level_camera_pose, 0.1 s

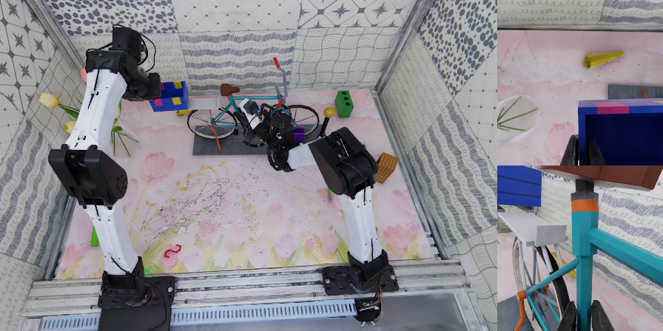R -37 706 623, -73 1 69, 67 -20 71, 11. L -294 615 617, -2 86 50, 100 -2 7, 5. Camera 858, -1 86 51, 100 1 0
R491676406427501569567480571011 L426654404498586550600498507005

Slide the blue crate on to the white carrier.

R491676406427501569567480571000 L426654404498587549600499506000
